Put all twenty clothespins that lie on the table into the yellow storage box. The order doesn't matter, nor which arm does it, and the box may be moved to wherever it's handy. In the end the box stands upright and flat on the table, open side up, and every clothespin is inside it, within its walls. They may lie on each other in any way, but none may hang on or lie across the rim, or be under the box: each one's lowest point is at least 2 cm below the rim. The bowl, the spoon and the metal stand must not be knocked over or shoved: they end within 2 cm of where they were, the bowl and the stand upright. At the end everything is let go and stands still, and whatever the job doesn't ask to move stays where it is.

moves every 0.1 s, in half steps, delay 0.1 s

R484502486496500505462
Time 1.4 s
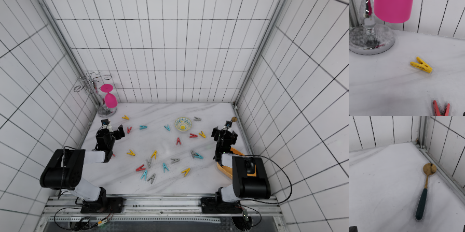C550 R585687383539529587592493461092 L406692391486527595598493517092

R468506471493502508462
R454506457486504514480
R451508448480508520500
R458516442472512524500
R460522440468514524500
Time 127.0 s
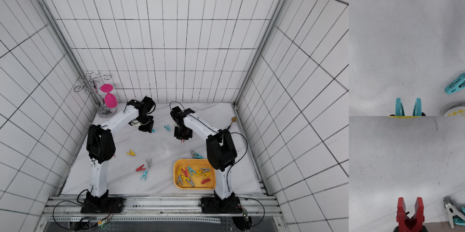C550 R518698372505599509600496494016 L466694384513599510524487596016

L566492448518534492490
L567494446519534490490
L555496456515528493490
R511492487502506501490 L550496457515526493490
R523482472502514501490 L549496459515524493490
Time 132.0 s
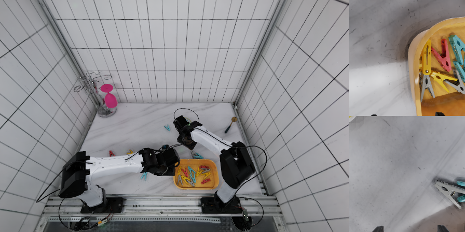C550 R523696364506596527586508450048 L495696321528593523596474489046

R445506573504446478500 L397508492484516526500
R445506573502446477500 L395510489484516526500
R445510569500446477500 L395508489482518525500
R448512566500446477500 L398508488483518523500
R449514562499448474500 L400508488483518523500
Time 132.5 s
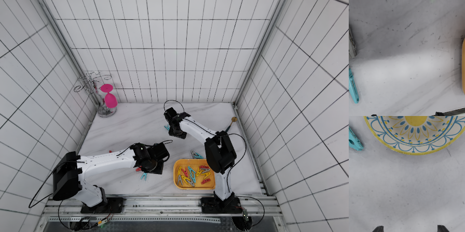C550 R510696381505595532598502479048 L478698323516598515598487483046

R460514549498456476500 L418506485484514520500
R472514536497464480500 L438502483486512514500
R480516527496466482500 L451500484487510512500
R478514530496468482500 L451502484488508510500
R468516541499464480500 L454506487490506511500
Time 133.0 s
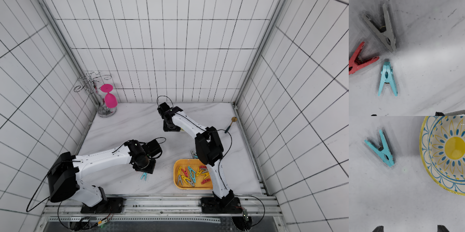C550 R501695392505594534600493503048 L465700324506599509597496476046

R462520546497462480500 L454512485490506509500
R464524540497462480500 L467514486491506507500
R470524534495464479500 L473516486492504505500
R481530523495468479500 L485512490492502504500
R487532519494472481500 L488514491495500502500
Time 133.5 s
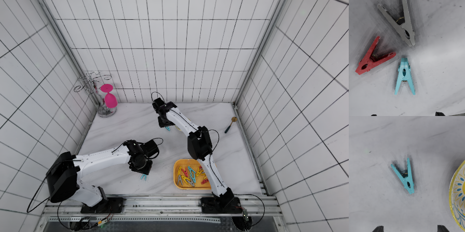C550 R493695403505593537597487520048 L460703323502600506596500472046

R497540509494478483500 L492516493
R497542508493482485500 L490520492495498502500
R502542505494486487500 L492520493495498502500
R502538507497490490500 L494520493495498502500
R505538504497492490500 L492516493495498502500
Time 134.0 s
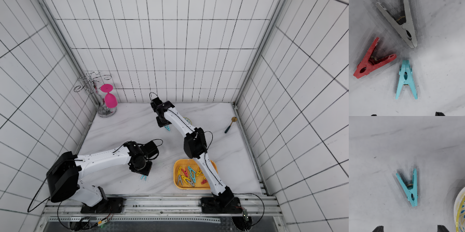C550 R491699406506593536594482531048 L460705323502600506596500472046

R504540506496494492500 L492510493495498502500
R503542510498496493500 L492506493495498502500
R501544513500496496500 L492504493495498502500
R502542511500496496500 L490504492495498502500
R503540510498496495500 L490506492495498502500
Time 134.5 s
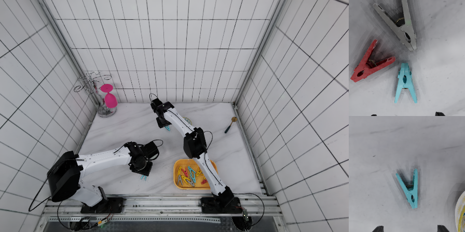C550 R491701406506593535593481533048 L460706323502600506596500472046

R501530509 L490504492495498502500
R499526508 L494502493
R499524508 L496500494
R500522506 L496500494
R500518506 L497500497
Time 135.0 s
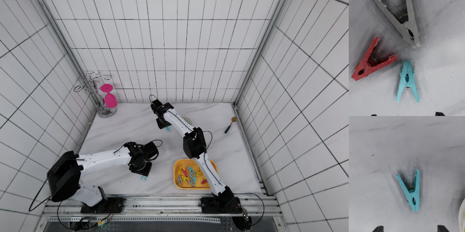C550 R491703406507594535592481534048 L459707322501600504596500472046

R500510506
R500504506
R500498504
R501496503
hold
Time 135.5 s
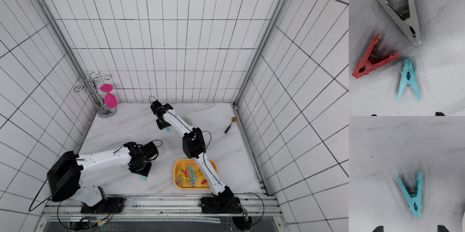C550 R490705406508593535591480535048 L459707322501600503596500472046

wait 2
R500512504 L500514500
R501524509 L500528500
R502534511 L502536501
R505544510 L507536505
R504550506 L512528509
R503548503 L514524509504500495500
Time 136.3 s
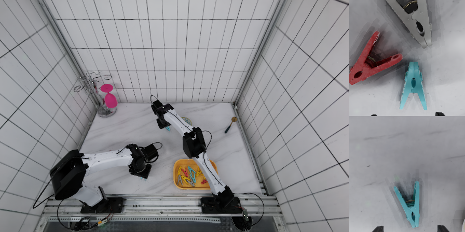C550 R491708409507593536592480534048 L458713321499600501596502472046

R502540501 L512520509504500495500
R500536500 L510520508
R502534501 L508518507
R502536501 L508518507
R503536499 L510516508
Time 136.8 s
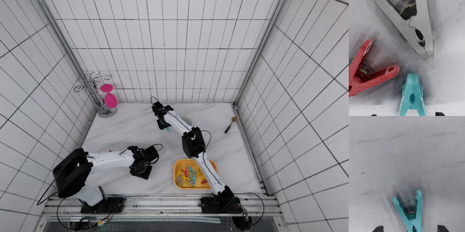C550 R491711411507593537592480534048 L458716321499600502596501472046

R503536499 L508518507
R503530497 L508512507
R502526494 L507508505
R502522494 L508502507
R503520492 L507500505
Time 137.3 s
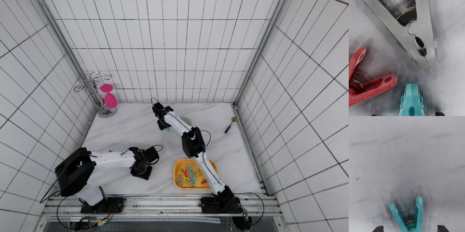C550 R491714411507593537592480534048 L458719321499600502596501472046

R503518492 L507500505
R503518492 L505500504
R501516492 L505500504
R500512496 L503500503
R500510496
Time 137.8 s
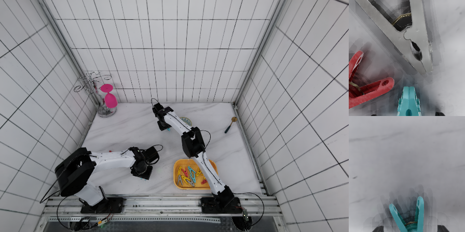C550 R491715411508593536592479534048 L459719322500600503596500472046

R499506497
hold
hold
hold
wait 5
R500498500502500501460 L498500499500500500460
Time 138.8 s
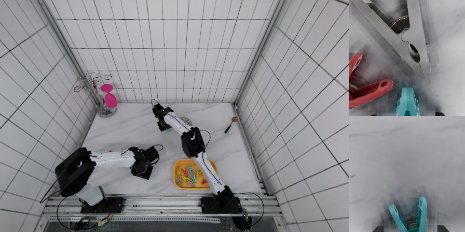C550 R491717411508593535592479535048 L459719322501600503596500472046

R500496500502500501460 L498500499500500500460
R500496500502500501473 L500500500500500500473
R499496497500500500484 L500500500500500500485
R499496497500500500484 L500500500500500500485
R501496498500500500484 L500500500500500500485
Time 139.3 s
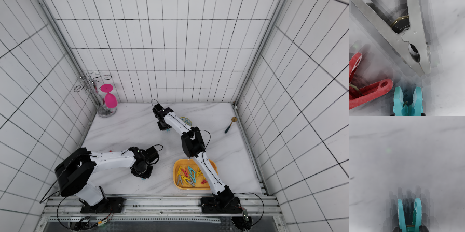C550 R491717411508593535592479534017 L459719322501600503596500472016

R503480497 L500482500
R504464495 L500464500
R507436486 L515434501501502496490
R513406477 L531406507505504493490
R522384463499504502490 L560394511507508488490
R530366454502504505490 L574400508507508488490
R533378452504506506490 L568420500503508492490
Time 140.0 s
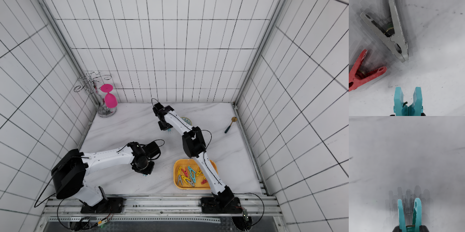C550 R494711407510594532591479535017 L464707325505600506595497470016

R531402456504506506490 L557440496501506496490
R515438478504506506490 L531468492
R506468489503504503490 L512484490
R500480500 L503492492
R500482500 L506492496
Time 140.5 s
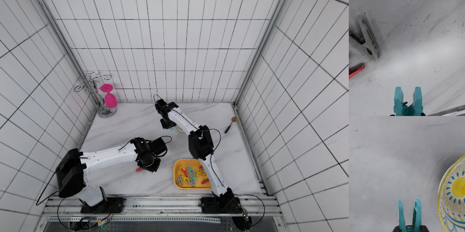C550 R498699400509594532592480534017 L472698325507599507594496466016

R499478502503504503490 L510492497
R499478502503504503490 L511492498
R499478504505502504490 L511492500
R499478504 L508494501
R499478504 L504496500
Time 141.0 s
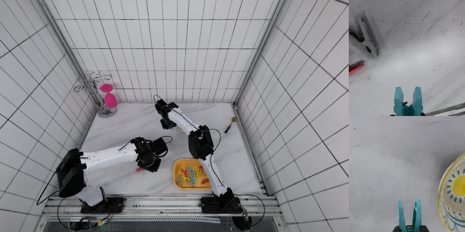C550 R498699400509595531592480533017 L473698324507599507594495467016

R499480504
R499488504
hold
hold
hold
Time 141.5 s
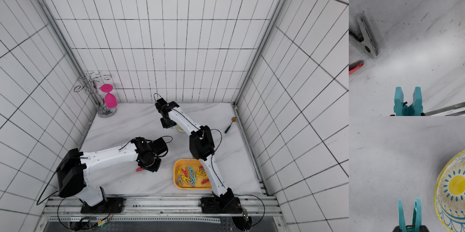C550 R498696400507594533593481533017 L473697324508599507594495467016

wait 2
R515494495500502500490
R533488487
R552490475497504501490
R564490470497506501490
R564496470499506504490
R560504471
R557512468499502504490
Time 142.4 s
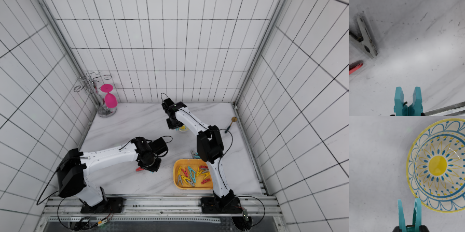C550 R509693395508594532594482528017 L473697324508599507594495467016

R555512467499502504490
R554510464499502504490
R553508462499502504490
R551510459499502502490
R550512457497502501490
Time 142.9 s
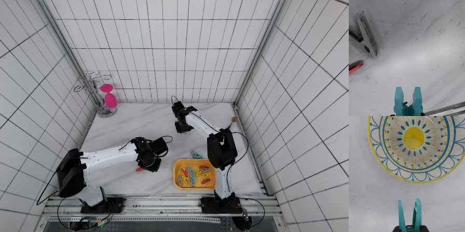C550 R521693387507595531596485524017 L473697324508599507594495467016

R549514454497502501490 L516486504501502498490
R548514452495502502490 L532472505
R547514447495502502490 L548466507503506492490
R545514446495502502490 L554470505506508489490
R543516441496502500490 L552484502506508489490
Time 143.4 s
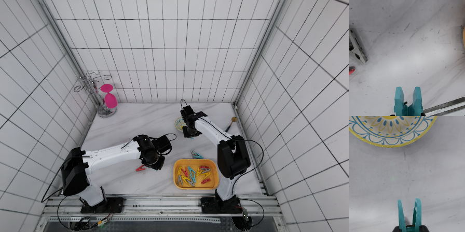C550 R532693378507595530597487520017 L480693326511599509593493464016

R541516441496502500490 L556492504508510490490
R538518437496502500490 L564498511509510488490
R538518437495504502490 L569498515509510486490
R535518434493504502490 L572498518512510485490
R533518433493504502490 L573496516513512483490
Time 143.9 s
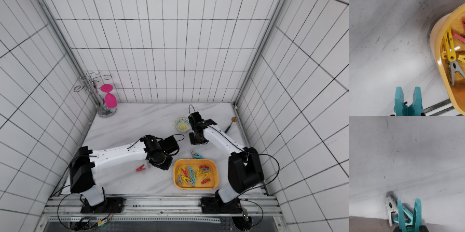C550 R540693366506595530598489516017 L490692326517598511590489458016

R530520430491504501490 L575496517514512484490
R530522426491504501490 L574494519514512484490
R528522423489506500490 L577494522517512483490
R526522418487508500490 L576496524519512484490
R525524415487508500490 L573504523519512484490
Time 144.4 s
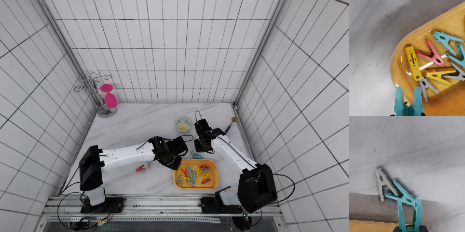C550 R545692354505595531599491514017 L504692327526595514586484451016

R524526413485508499490 L573510523519512484490
R521526410485508499490 L558528522519512484490
R516526410485508499490 L549540523521510484490
R513528409484506498490 L533554521521510482490
R514530409484508498490 L520566516521512484490
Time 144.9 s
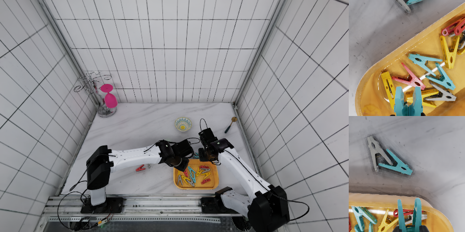C550 R549692341504595531599493509017 L514697328535592519580481444016

R513542413484508498490 L513562516518510485490
R513554418482510496490 L519546518516508485490
R513568426482510496490 L525520520516504485517
R512574434484510496490 L521510518512502490517
R511578447487512495490 L512504515511500493514
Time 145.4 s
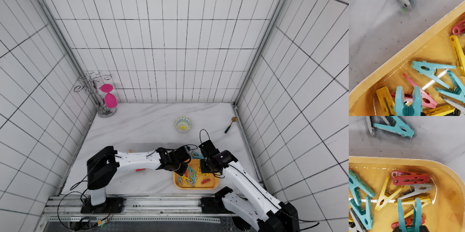C550 R549698327503596527600496506017 L514707329540589521577480439024

R509578459491510497490 L507504511508500496500
R506572477494510498490 L503482510507502498500
R507566488497508497490 L499460508506504502500
R503546497497506497516 L489432507504506506500
R503530499499502497516 L482406508504508508500
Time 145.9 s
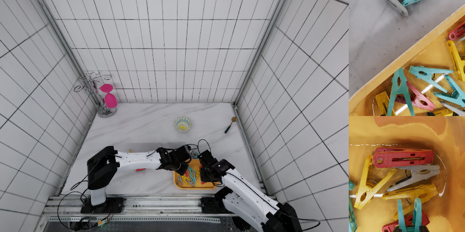C550 R550711321503597523600497501018 L515705329541589522576481437031

R504520500499502497514 L478420507504506506500
R507520492496500494500 L454444502503510510515
R510518489494500493500 L434470501501512513515
R510494489492500493500 L419484504501512515509
R510468489494498493500 L412492506498512516500
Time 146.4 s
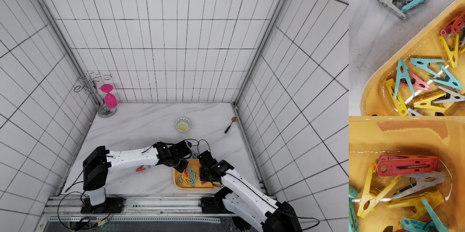C550 R550712322502597524600497501032 L510696330536591521573487433046

R501442509492494493500 L418494502497514514500
R491424529494490493500 L430494500498514512500
R490430533490488492500 L439494497497514509500
R490452533486482491505 L437494496497514509500
R490466533484478492505 L430496498496514511500
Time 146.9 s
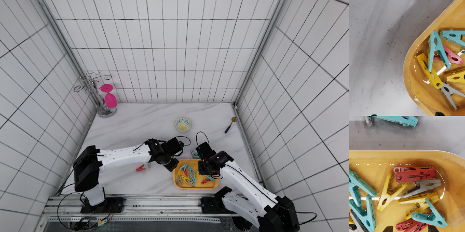C550 R547700327504597523600495503033 L498697331530594518569492428046

R485478541485474494500 L422496499495516513500
R477486549484472496500 L418496497495516513500
R474494552486470497500 L416498497495518513500
R473496556488470498500 L417498495495518513500
R471496560489470500500 L419498494495518513500
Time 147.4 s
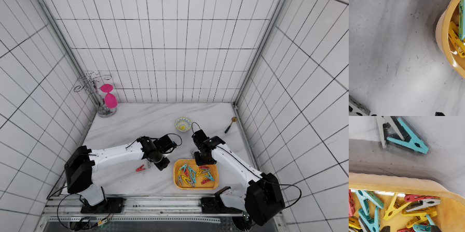C550 R544697338506599514598492516037 L485698332522596514564496423046

R470494564489470500500 L419498494493518512500
R470496564489470500500 L419500494493518512500
R469498561489470500500 L417500493493518514500
R473504556487472501500 L418502491493520514500
R475506550487472501500 L419502489491520514500
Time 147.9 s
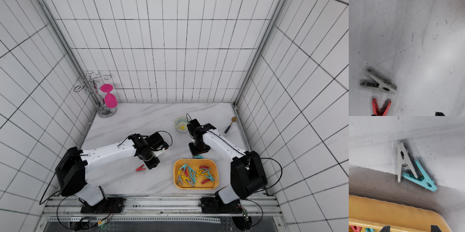C550 R537697352505599510595492531037 L471699333515598510557500418046

R480510542485474501500 L419502489491518514500
R481510534485476501500 L421500490491518512500
R487514523487480500500 L429500489492518510500
R490518515487482500500 L434502488492516510500
R494522504489486500500 L447506489495514509500
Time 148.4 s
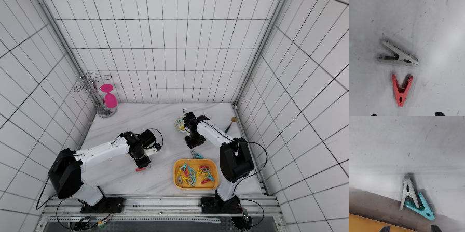C550 R533699363504600507590493542037 L458700334508600505550500413046

R497522503489488500500 L455512488495512509500
R498522499491492501500 L466516487495510507500
R499522497493494502500 L474516490496506505500
R499522497493494502500 L481516495
R500526496493494502500 L486516497
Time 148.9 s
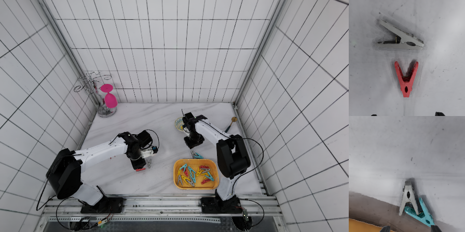C550 R532702364504600505588494546037 L452702332504600501544499410046

R501530492491496501500 L488518498
R502534490491496501500 L488520498
R502528490491496501500 L488522498
R502522490492496499500 L490522498
R502518490492496499500 L490518498
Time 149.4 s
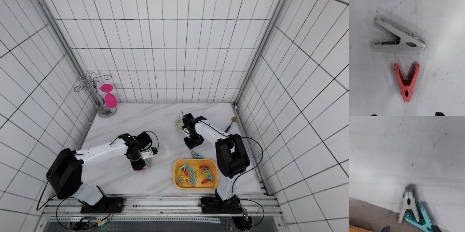C550 R532704364504600505588494547037 L452705332504600501543499410046

R502516488492498499500 L490512498
R502516488492498499500 L490508498
R502516488492498499500 L489506496
R502514488492496499500 L489506496
R502508490494498500500 L489506496
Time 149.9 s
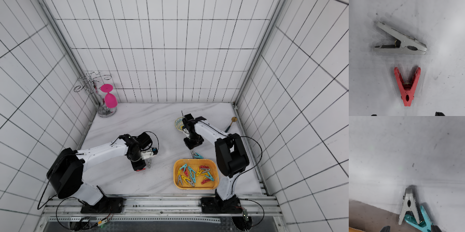C550 R532706364504600503588495548037 L452706332505600502543499410046

R502502494 L489504496
L492502497
L497500497
L499500497
hold
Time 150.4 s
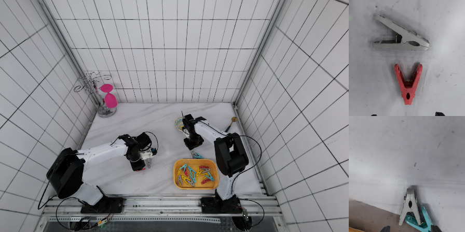C550 R532707363504600503587496548037 L451707332504600501544499410046

hold
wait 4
R498514499500490500500 L500512500
R498528499500482500500 L500526500
R499538497500474500500 L502534501
R498540499502470501500 L504536506
